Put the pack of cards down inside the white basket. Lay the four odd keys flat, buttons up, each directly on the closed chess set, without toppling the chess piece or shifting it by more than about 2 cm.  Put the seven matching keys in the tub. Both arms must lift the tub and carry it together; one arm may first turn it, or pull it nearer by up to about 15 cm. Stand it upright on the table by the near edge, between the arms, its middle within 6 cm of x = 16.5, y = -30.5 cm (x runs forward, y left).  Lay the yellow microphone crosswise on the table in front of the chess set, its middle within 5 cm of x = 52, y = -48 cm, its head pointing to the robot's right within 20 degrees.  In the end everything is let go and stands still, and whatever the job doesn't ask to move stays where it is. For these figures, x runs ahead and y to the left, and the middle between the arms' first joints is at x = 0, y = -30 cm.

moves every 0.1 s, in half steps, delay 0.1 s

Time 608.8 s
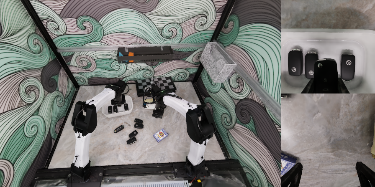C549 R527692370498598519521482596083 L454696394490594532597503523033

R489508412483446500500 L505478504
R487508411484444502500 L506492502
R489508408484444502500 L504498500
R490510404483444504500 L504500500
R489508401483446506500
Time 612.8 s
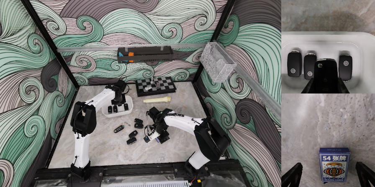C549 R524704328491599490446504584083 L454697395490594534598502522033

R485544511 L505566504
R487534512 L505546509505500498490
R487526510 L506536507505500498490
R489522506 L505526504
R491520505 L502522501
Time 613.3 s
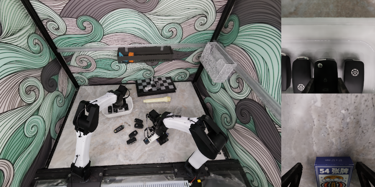C549 R523710329490599492446501584083 L455708395490594534598502522033

R494518504 L501522498
R495516502 L500522496
R497514503 L500520494
R497512501 L498516493
R497512501 L500514494
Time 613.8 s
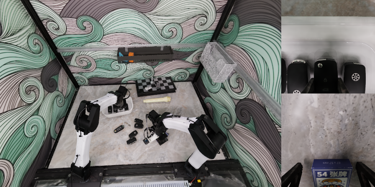C549 R523711329489599493445500584083 L455710396491593535598501522033

R497512501 L498512493
R497510501499502497464 L498512493500500500514
R497506501500502500464 L498510493498500499510
R497502501500500500481 L501504496500500500506
R499500502500500500490
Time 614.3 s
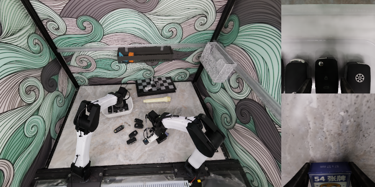C549 R522712329490599492445501584059 L455711395491593534598502522043

R499500502500502500490
R499500502500500500490
hold
L498480499
L498462499
R499486502 L501432492497506501500
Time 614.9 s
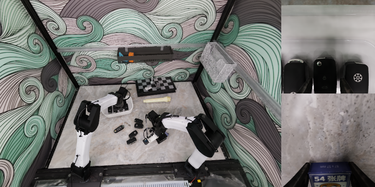C549 R522712329490599492445501584059 L455711394491594534598502522042

R500470500 L506404491497514501500
R499464502 L509394493498516499500
R511436515504510495490 L520378478497530501500
R523412528507518492490 L529374460493540502500
R535398542513530488490 L536388441489546502500
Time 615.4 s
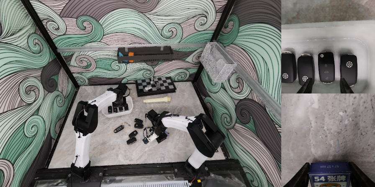C549 R522708330491599491447503585059 L456698393491594532599505513042

R548398547517536483490 L538404435489546502500
R550422532514532482490 L526430444489536500500
R555428530512536479490 L529448438489538500500
R558424533515540478490 L533454433490542498500
R548432530515532482490 L527458446494534498500
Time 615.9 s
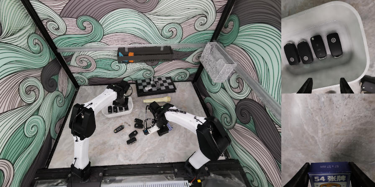C549 R527696337497600499463500593059 L462690384495596527599507491042

R547428533519534484490 L531466437493538497500
R551424533522538483490 L534478434493542497500
R556414543527546480490 L537490422490548498509
R556408548531548482490 L545494419491552496509
R558410544533550483490 L548496422494552493505
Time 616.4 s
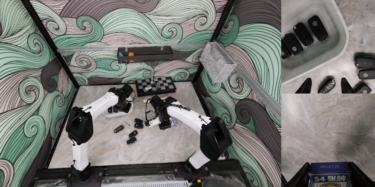C549 R533684346508599509487492599059 L469690370500598521593508464050

R561412541533550483490 L547498428497552492500
R561412541534550483490 L550502434497552490500
R561412541536550484490 L551504436500550489500
R559414540538550485490 L553506437501548487500
R560416539538550485490 L553506437501546487500
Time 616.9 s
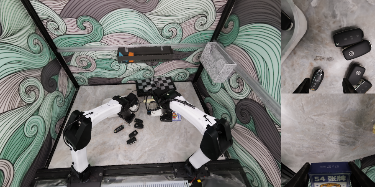C549 R539673354519596521513476596059 L476696355504599514578505438050

R560418539540550486490 L554506439501544486500
R561418541542548486490 L554506439501540486500
R561420541541548488490 L549504446501534486500
R559422542543548489490 L546500454501528486500
R559422542545546490490 L534488475503518486500
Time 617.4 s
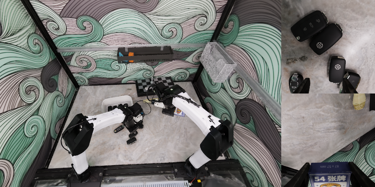C549 R546661361530589533537457583059 L484702343509599511562503422050

R557424542545546490490 L523480490503512488500
R559424542547546490490 L515474500503506488500
R558422544549544491490 L513474501502504490500
R558420544552544493490 L511474498502504490500
R557418546554542493490 L511474498502504490500
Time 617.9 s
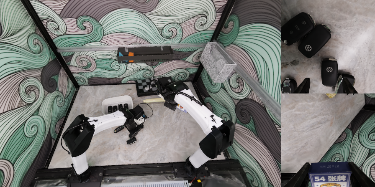C549 R552653366540582541552443563059 L485703342511599511560502420050

R556416548557542497490 L510478497501504492500
R556414550559540497490 L507486498500502494500
R553412551561540498490 L503496499
R553408551563538499490
R553406551565538500490
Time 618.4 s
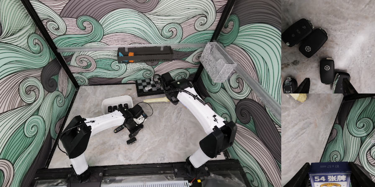C549 R559644374550570552564430533059 L487700341515598511558500419050

R556406550565538500490
R556404550566536500490
R556400550568534503490
R556398550569532504490
R557396546571532504490
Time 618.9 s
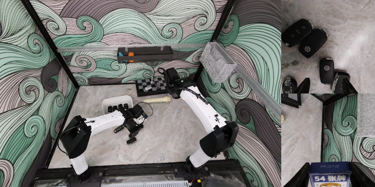C549 R566636383557556560569427502059 L487700341516598511558500419050

R558394544573532505490
R559394540572530507490
R560394539574528508490
R561390537576526508490
R562386535576524508490
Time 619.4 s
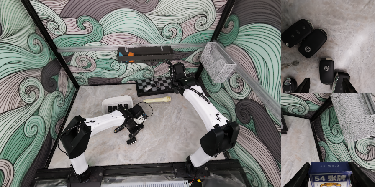C549 R573628392562541567571434474059 L487700341516598511558500419050

R562378533576524508490
R564374534577522511490
R565380536577520511490
R566390541575516510490
R565398547571514511490
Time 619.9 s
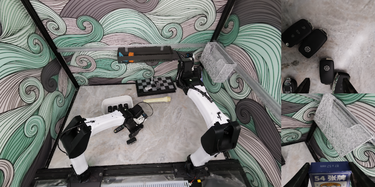C549 R582616401567521571571454447059 L487700341516598511558500419050

R563406553569508510490
R559404551567506511490
R544402530559504508490
R539394522559502508490
R536396512557502507490
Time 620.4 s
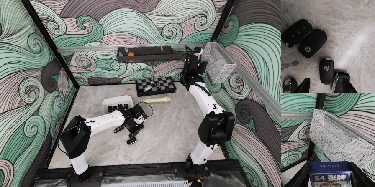C549 R592612413569508572571471435059 L487700341516598511558500419050

R539402515555502509490
R539414511548502508490
R527424502541502505490
R525426497537502504490
R521426495535502503490
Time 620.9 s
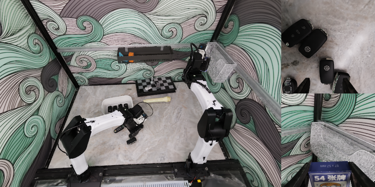C549 R597608419568500573572484432059 L487700341516598511558500419050

R525426497535504503490
R527428496535504503490
R527430496535504505490
R526432493533504504490
R523430490532504502490
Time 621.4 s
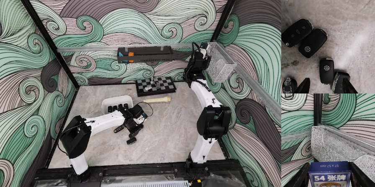C549 R599607422568497573572489432059 L487700341516598511558500419050

R518432486530504501490
R515432482528502500490
R514434482527504502490
R514434480525504501490
R514434480525504501490
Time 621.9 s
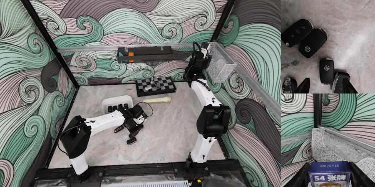C549 R600606422568495573573492432059 L487700341516598511558500419050

R514442482523504501490
R508456484517504500490
R505472487511502500490
R502482490
R501490492
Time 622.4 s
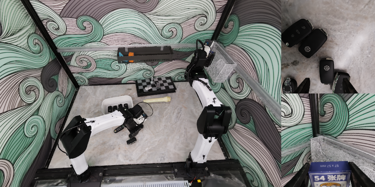C549 R602600421569488571572498430059 L487700341516598511558500419050

R501492492
R501494492
R500494494
R500494494
R500494494
R500494494
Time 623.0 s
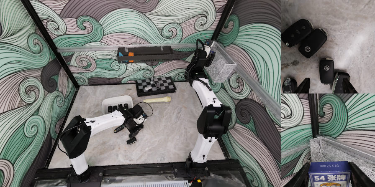C549 R602599421569488571571499430059 L487700341516598511558500419050

R500498496
hold
R499508502
R500510504
R500510504
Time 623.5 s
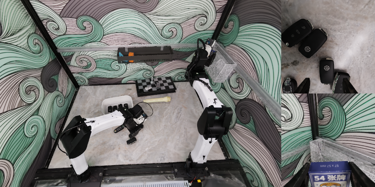C549 R602597420569487571571500430059 L487700341516598511558500419050

R500510504
R500510504
R500510504
R500510504
R500508504
R500508504
R499486508499504497490 L500526500500496500507
R499462513500508496490 L499550502500492500507
R514438520501516492490 L499562502499492502500
R525430529501522487490 L504562506500492500500
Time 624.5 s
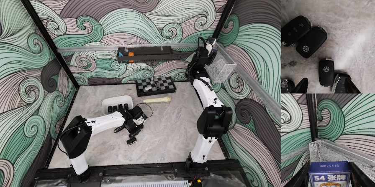C549 R602593420571486569570500428059 L486703340516598511559500420057

R523464528494520489490 L507550509
R541498533488526487490 L505544509
R560514534484532487490 L505538509
R573526537484536485490 L504536506
R578540537482536486490 L499536502
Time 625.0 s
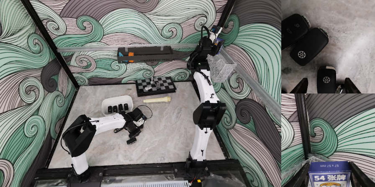C549 R611582424580477555556499417059 L487708342517598513561500421057

R567558533480532490490 L498532499496498505500
R554560532484528492490 L498526499496498505500
R538564530485524494490 L496524499496498505500
R530564529486520497490 L496524499496498505500
R522564526487516501490 L487524490496498505500
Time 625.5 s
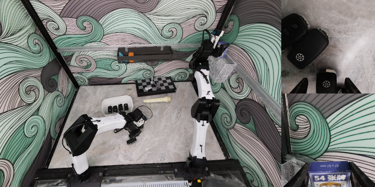C549 R622592429588479543541488410059 L487710342517598513561500421057

R518564524488512504490 L477520482
R514564520487508506490 L472512478
R511566521486506508490 L475500482
R508570524486504509490 L485492488
R509576527485502511490 L490492492
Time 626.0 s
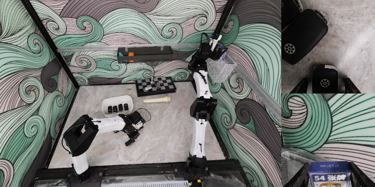C549 R625599431591483538535485408059 L483714338515598511561500421057

R508580529485500511490 L496492499
R507576526487498512490 L496492499
R506570524489498511490 L496492499501500498465
R506566522489498511490 L496492499501500498465
R508558518490500509490 L496492499501500498481
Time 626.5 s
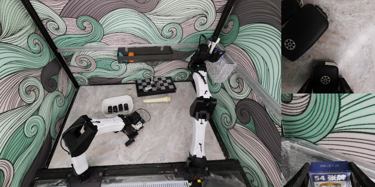C549 R625607433591490540538482409059 L483714338514598511562500421033

R508552514490500509490 L500492500501500498490
R508548512491500507490 L505474504501500498490
R509548510493500508490 L508458507501500498490
R510542508493502506490 L500434517500494500490
R510540508493502506490 L492416531501486498490
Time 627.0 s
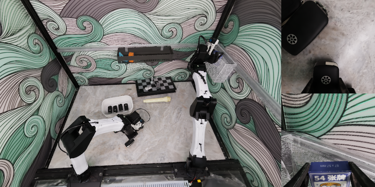C549 R625609434591492542540482410059 L482710338514598511562500421033

R510540508491502505490 L487428527500486500490
R510540508491502505490 L472438532497478501490
R510540508491502505490 L461448534494474504490
R510540508491502505490 L451448548494466504490
R510540508491502505490 L450446556495462502490
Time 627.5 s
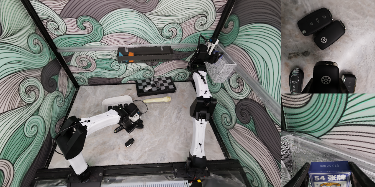C549 R625609434591493542540483410059 L478698345513598513571500429033

R510540508491502505514 L450450556497460503490
R510540508491502505509 L448458555496458505490
R512540507490504505506 L446468556493456506490
R519538501490508503500 L443478557493452506490
R513530494493506502500 L441490558493452506490
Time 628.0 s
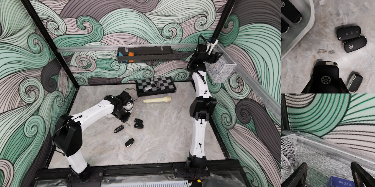C549 R624610435590493543542483411067 L468687359510598517589499454033

R509522488493506502500 L439496558493452508490
R498514478494506500500 L441498563493452506490
R490506466496508499500 L441500567496452505490
R478498453500508500500 L440506567496452505490
R471484442506510500500 L440510565496452505490
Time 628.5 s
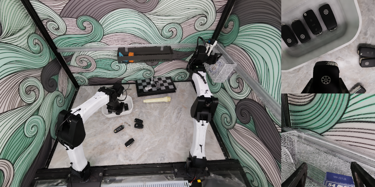C549 R621611433589494545543481412067 L456684371504598518598499483033

R464476432511510500500 L441516567498454506490
R458466426515508500500 L442522565499458504490
R469458436518508498500 L459522544499470504490
R470450439520508499500 L465524540499474504490
R472448440522508500500 L472526538499478504490
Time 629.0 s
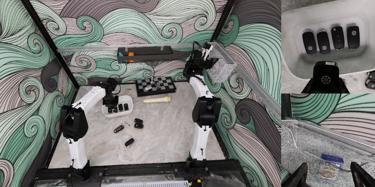C549 R615614425589495545543481412067 L446686382499598518600499507033

R468452438520508499500 L472526545500480504490
R467446453520504499500 L473526537499482504490
R463446462520498497500 L478524530499486504490
R456452470516494498500 L483522526500490504490
R454460474514494497500 L488522525500492504490
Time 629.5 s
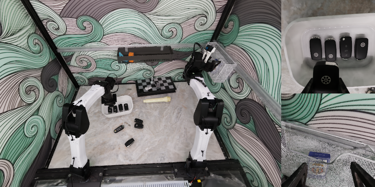C549 R614613417593494537536484408067 L442688386498598518599499516033

R456456476514494497500 L488522525500492504490
R459456478514494497500 L487522527501492503490
R461458478512492496500 L487520527501492503490
R462458477512492496500 L487520527501492503490
R465458480512492496500 L491518524501494503490
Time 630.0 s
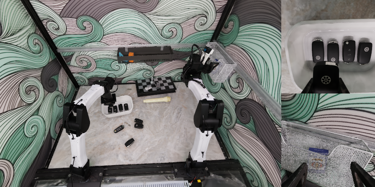C549 R611613414593494537536487408067 L440690388497598518598500520033

R467456485511492498500 L495518519
R470456488510492497500 L495516517
R471458491510494497500 L496514516
R473460492508492497500 L496514516
R473460492508492497500 L496514516
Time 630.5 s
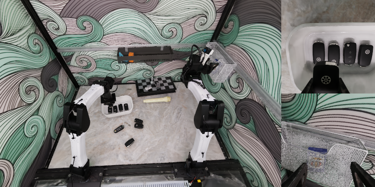C549 R610613413593493537536488408067 L440690389497598518598500521033

R477462493508494497500 L497514514
R485472494507494498500 L496508509
R496488500 L498502506
R500500504 L499496502
R500506506
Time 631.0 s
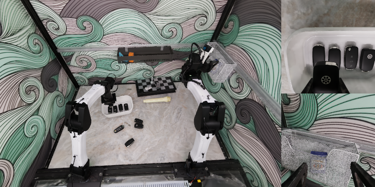C549 R607607411592491539539492408067 L439692391495598518598501522033

R500506506
R500506504
R500506504
R501506503
R501506503
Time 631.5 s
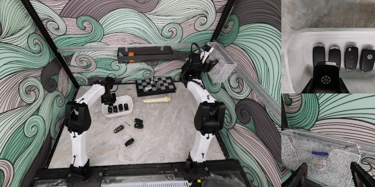C549 R607607412591490540539492409067 L439692391495598518598501522033

R501506503
R501506503
R501506503
R501506503
R501504503
R501504503
R499504502
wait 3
L500520500
L498542499
L498562499
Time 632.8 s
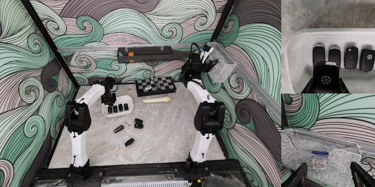C549 R607607412591491540539491409067 L439693391495598518598501522033

L499574497
L499562504
L499556508
L500546506
L499544504
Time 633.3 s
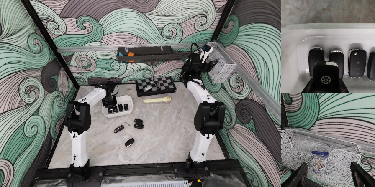C549 R607607412591491540539491409067 L439701391495598519598500522033

L497542497
L498542495
L497538492
L496534494
L496532494
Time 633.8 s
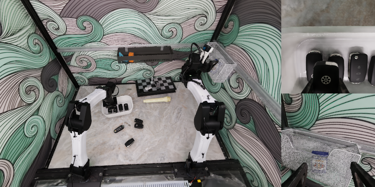C549 R607607412591491540539491409067 L439703392496598521598500522033

L497532492
L497532492495500502514
L497530492495500502510
L497526492495500502506
L496518494
